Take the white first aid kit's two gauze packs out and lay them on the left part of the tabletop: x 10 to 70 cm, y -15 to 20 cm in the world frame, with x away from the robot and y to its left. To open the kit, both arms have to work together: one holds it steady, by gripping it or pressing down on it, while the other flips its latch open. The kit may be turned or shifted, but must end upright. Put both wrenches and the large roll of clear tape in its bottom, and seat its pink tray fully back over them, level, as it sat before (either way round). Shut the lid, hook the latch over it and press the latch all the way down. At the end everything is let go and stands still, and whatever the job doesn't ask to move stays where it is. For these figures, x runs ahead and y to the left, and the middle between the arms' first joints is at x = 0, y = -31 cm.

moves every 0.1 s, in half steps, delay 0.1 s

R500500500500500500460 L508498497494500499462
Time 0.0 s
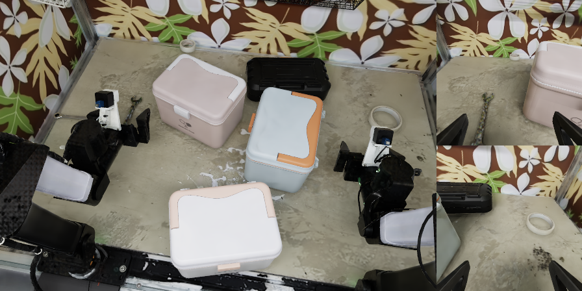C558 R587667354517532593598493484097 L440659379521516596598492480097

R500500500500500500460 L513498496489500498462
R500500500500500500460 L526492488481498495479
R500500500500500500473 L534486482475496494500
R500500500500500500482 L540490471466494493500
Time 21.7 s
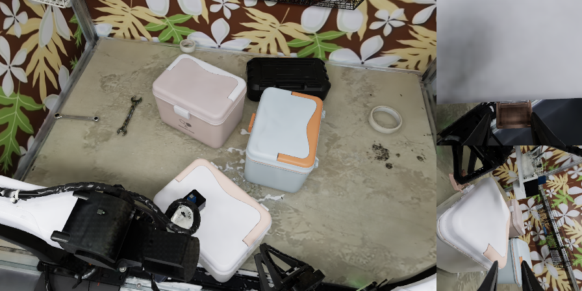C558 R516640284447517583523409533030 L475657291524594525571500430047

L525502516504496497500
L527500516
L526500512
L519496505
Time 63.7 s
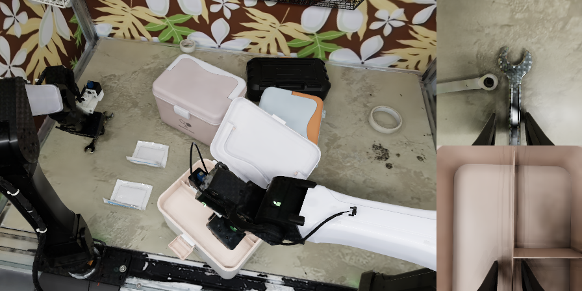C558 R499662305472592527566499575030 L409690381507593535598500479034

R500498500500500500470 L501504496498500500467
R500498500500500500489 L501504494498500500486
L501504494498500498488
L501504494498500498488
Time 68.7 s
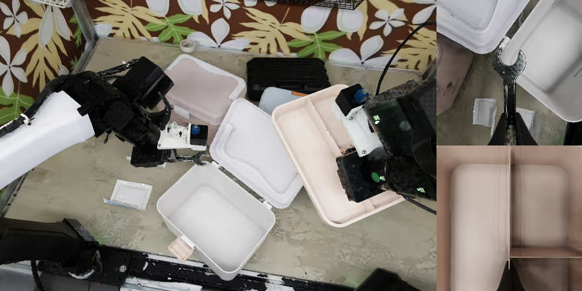C558 R555614313491584553597496523002 L479646331539592507482515403013

R608560527493598530499 L611508413519588493490
R590580532492588526499 L605520426519578491490
R566594544495568519498 L579534448517556491490
R554600556498554514498 L557548466513542492490
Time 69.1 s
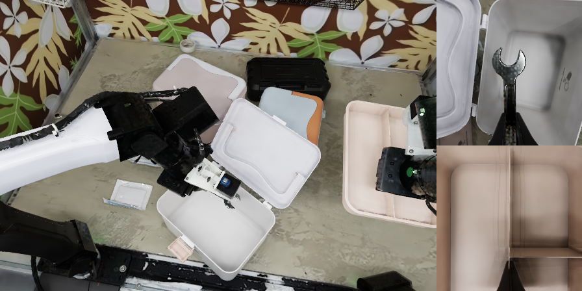C558 R573627313509590543596504472002 L496649317542590496443523421013

R539614566501536508498 L530576485510524496490
R533624574503526504499 L513598496506512499490
R519632576506512499499 L506608499504506499490
R513630577510504496498 L509608503506504497490
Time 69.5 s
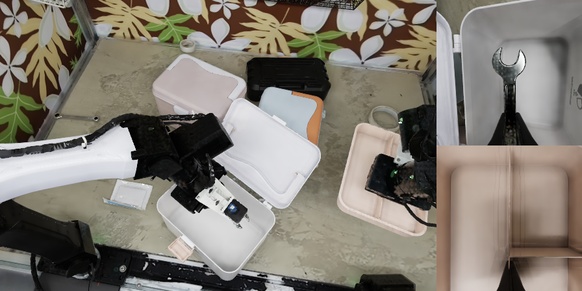C558 R579650317514595530591500458002 L498663314541591493437523426013

R503626577515494495499 L513604506505504493490
R497620578519488493498 L515600508507504493490
R490604573521484492498 L515584508507504493490
R487590569523482492498 L515568508507504493490
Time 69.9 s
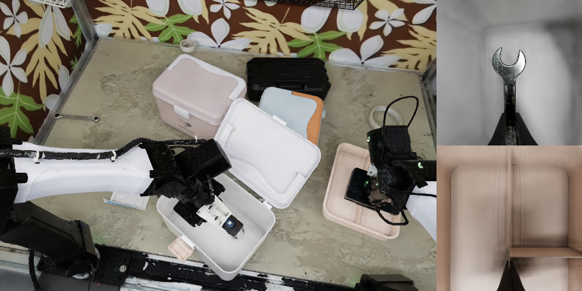C558 R578674321513596525592497462002 L498680314540591493436522426013

R490564560525486494498 L513546508507502491490
R497550553525492494498 L509536505505502493490
R501532544524498496498 L505522503
R500524536520500497498 L500514502
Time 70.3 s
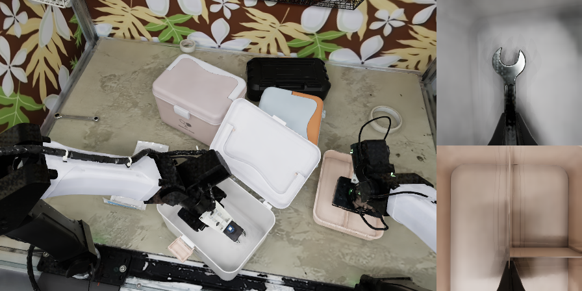C558 R577685324513595530594498467002 L500685315544590495437526427013

R501518530515500495498 L496510501
R502516524513500496498 L491512497
R503512518512500496498 L489512498
R504508512510500496498 L489512496
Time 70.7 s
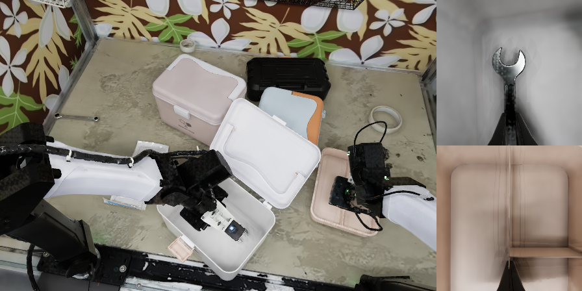C558 R577687327513593534594499467002 L501685315545589495437528427013

R504506510508500497498 L489512496
R503506508506500497498 L491508497
R503506508506500497498 L496506499
R503506508506502497498
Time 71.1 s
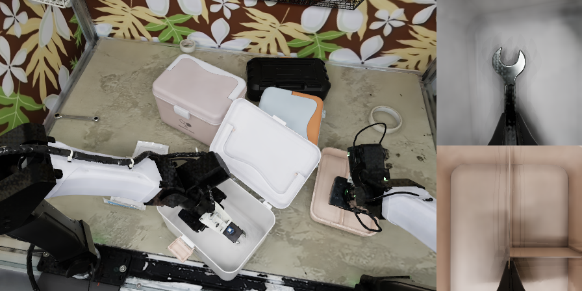C558 R577687327513593535595499468002 L500686315544590495436527428013

R503504506
R503502504
hold
hold
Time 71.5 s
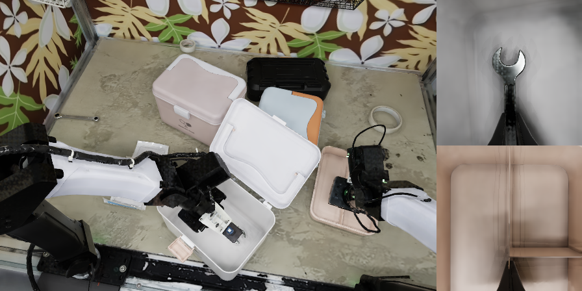C558 R577688328514592537594499467002 L500687315543590495436527428013

hold
hold
hold
R500500500500500500536 L500500500500500500514
R500500498500500500536 L500500500500500500512
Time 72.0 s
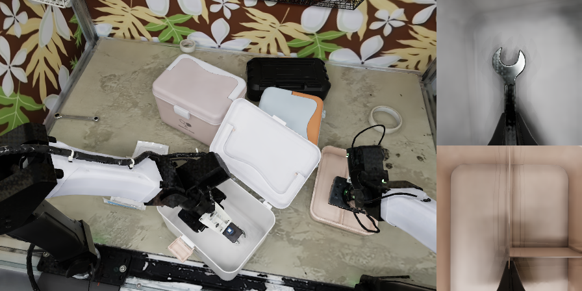C558 R577688328514592537594498467013 L500687315543590495436527428014

R498500498500500500524 L500500500500500500510
hold
hold
hold
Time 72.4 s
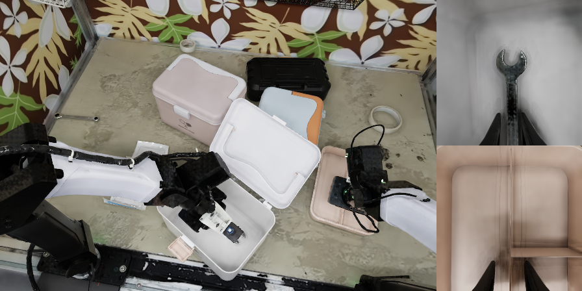C558 R577688328514592537595498467037 L500686315544590495436527428024

R499482496 L498476498
R499464494 L498454498
R499436496 L498398500
R500414502500502500500 L505344503
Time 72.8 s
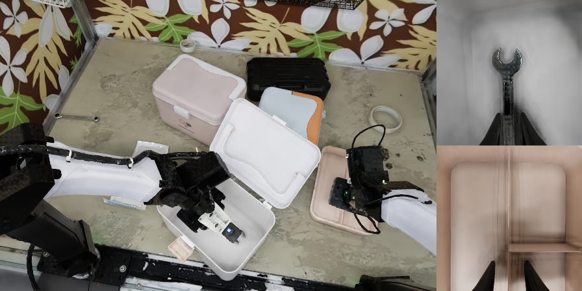C558 R577685327515592536594498467037 L499683314542591494436525428024

R517418519498512500500 L502334502
R533434527492522499500 L489356494
R568458554488538498500 L457408499487482516500
R594472576485552496500 L439436512480464524500
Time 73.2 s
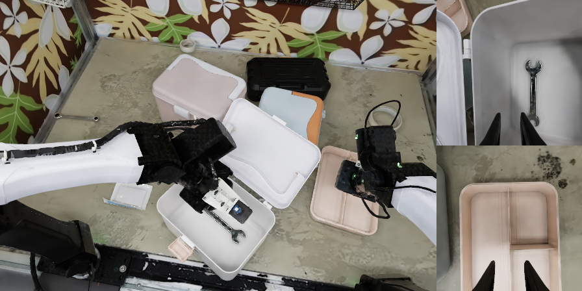C558 R580673334517592536592499460037 L503658317547588498438531428024

R614484601489558496500 L417450538472432527500
R620488612495558495500 L405454560468404528500
R625496615503556493500 L396468572466388528500
R627500615505556493500 L394478570468380528500
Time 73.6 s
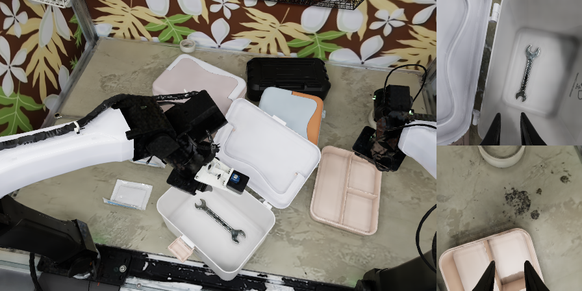C558 R598672353528592525576495435037 L492651326537593502467515407024

R626504613509552492500 L394492568470378527500
R629506614513550492500 L396502568472376527500
R608506589513542492500 L396510570476374528500
R588506568511534492500 L398512572480372528500
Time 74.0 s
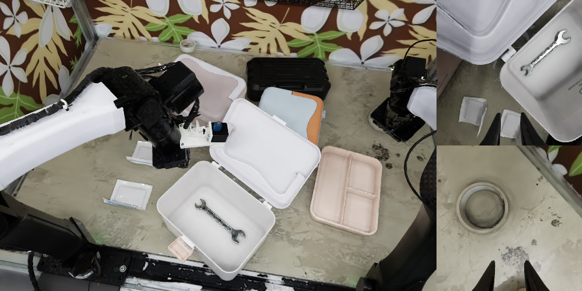C558 R617674373538590523557497418037 L475652338522597507526501403024

R554502534505522495500 L397516574486372527500
R531498515502512498500 L395518574490372526500
R518498499500508498500 L393522577496372527500
R516498497498506498500 L393522577500372526500
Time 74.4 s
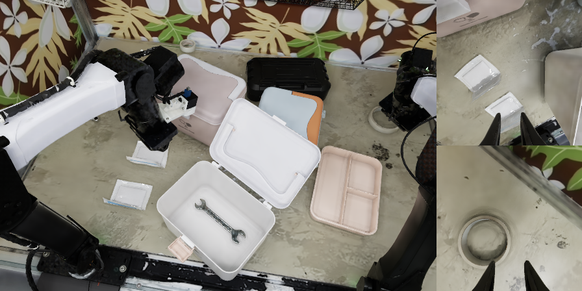C558 R622675378541588523551499414037 L460657350505600508578502437024

R516498497 L389524579507372527500
R513500496 L386524580511372529500
R513500496 L384526584517372528500
R508504497 L383526586523372529500
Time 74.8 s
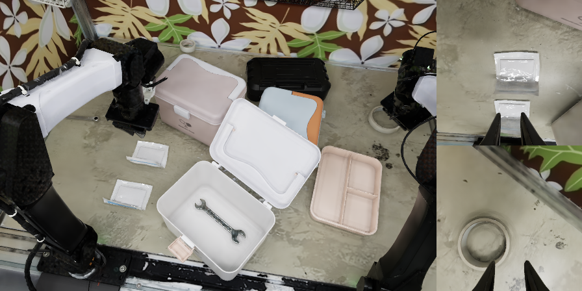C558 R623674377542588522549499413037 L443663361487599506599514494024

R504504499 L381528589529374530500
L377528589535374531500
L375528590542376532500
L371528588546376533500
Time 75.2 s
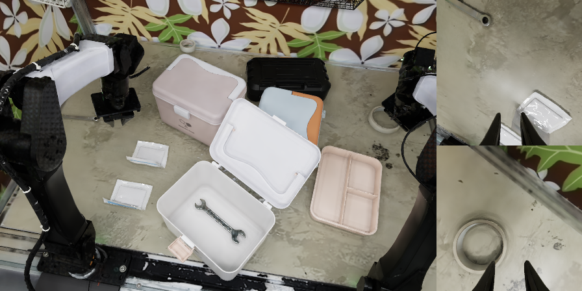C558 R624675377542588521549498413037 L426670373471596504582522553024

L369528589550378532500
L367528589554380534500
L383522576552396530500
L399514563547412529500
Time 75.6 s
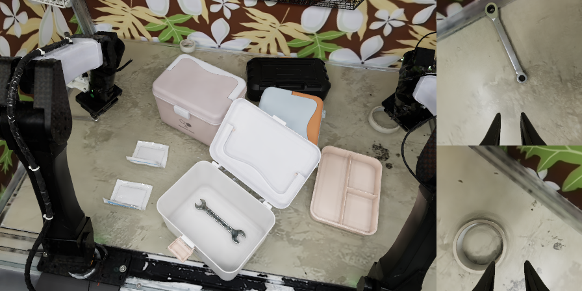C558 R624675377542588521549498413037 L408678386457590503536514592024

L433500537534442521500
L459492521521464517500
L473488507510480512500
L478488502506488511500
